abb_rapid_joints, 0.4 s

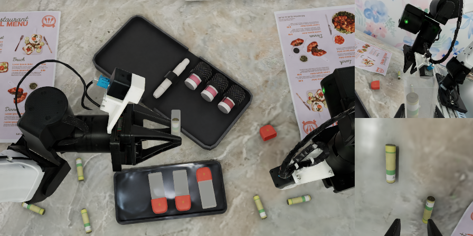R joints 11 82 46 -56 0 -98, 209 -269 55, -3 0 -100, 95 30 -3, 28. L joints -30 97 29 66 60 -23, 235 1 178, -1 -100 -1, -90 0 44, 25. Camera 3 -4 850, 36 0 -93, 0 -100 0
T_ROB_R: MoveAbsJ [10.5,81.9,46.2,-55.6,0.1,-97.6], vmax, fine, tool0;
T_ROB_R: g_MoveTo 27.6;
T_ROB_L: MoveAbsJ [-29.7,97.3,28.6,65.9,60.4,-22.7], vmax, fine, tool0;
T_ROB_L: g_MoveTo 25.1;

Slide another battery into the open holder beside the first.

T_ROB_R: MoveAbsJ [10.4,82.2,47.0,-55.3,0.0,-97.4], vmax, fine, tool0;
T_ROB_R: g_MoveTo 27.9;
T_ROB_L: g_MoveTo 0.0;
